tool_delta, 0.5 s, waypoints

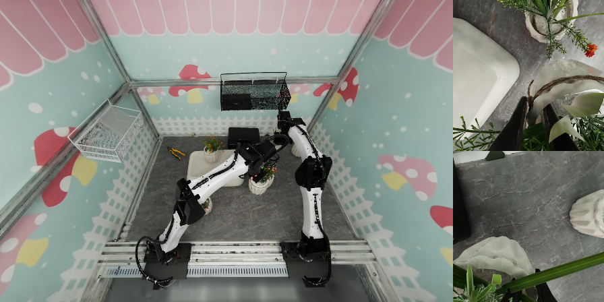R 337 665 607, 17 92 35, 97 -9 -23, 14. L 133 610 354, 20 94 28, 61 10 -79, 13. Camera 796, 0 77 63, 100 0 0

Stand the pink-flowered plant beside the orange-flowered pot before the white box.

R455439420514503465486 L446414428512495466487
